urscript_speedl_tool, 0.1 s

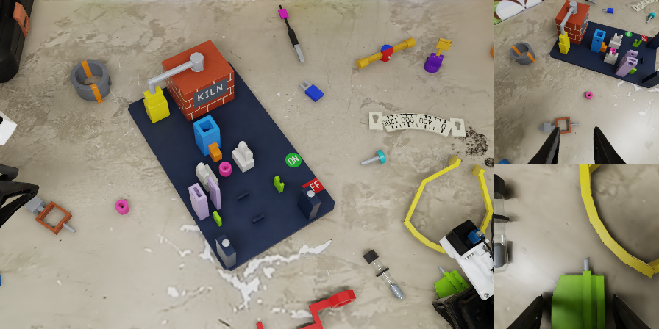R 314 695 156, -22 90 38, 86 -1 51, 68. L -256 525 244, 47 68 57, 78 -1 -63, 33. Camera 709, 2 89 46, 100 -2 0

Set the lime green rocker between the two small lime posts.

speedl(in_tool([-0.002, 0.003, 0.000, 0.00, 0.00, 0.00]), a=5) # right
rq_move(179) # right
speedl(in_tool([0.000, 0.000, 0.000, 0.00, 0.00, 0.00]), a=5) # left
rq_move(164) # left
